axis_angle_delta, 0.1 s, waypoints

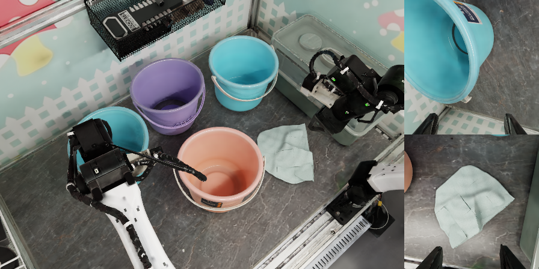R 201 -263 226, 41 8 -91, 17 -98 -1, 51. L 386 247 255, 45 -8 -89, -87 18 -46, 55. Camera 7 286 962, 41 -32 -86, -62 -79 0

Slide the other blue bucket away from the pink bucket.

right position: 0.0 0.0 0.1; rotation: -0.74 0.67 0.07 0.3; gripper: 5.0
left position: -3.8 0.7 0.7; rotation: 0.17 0.92 -0.35 1.9; gripper: 5.6
